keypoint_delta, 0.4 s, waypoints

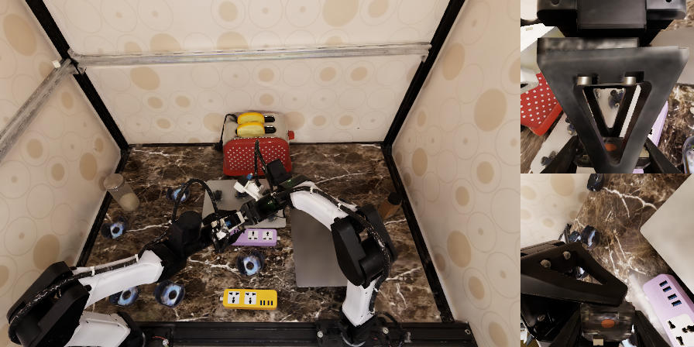R -88 754 402, -83 53 -18, 35 74 58, 47. L -97 758 399, 70 39 60, 44 42 -79, 57. Camera 903, -3 79 61, 100 3 0

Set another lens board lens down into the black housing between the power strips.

R500500500505510508494488490 L500500500497497505503503495
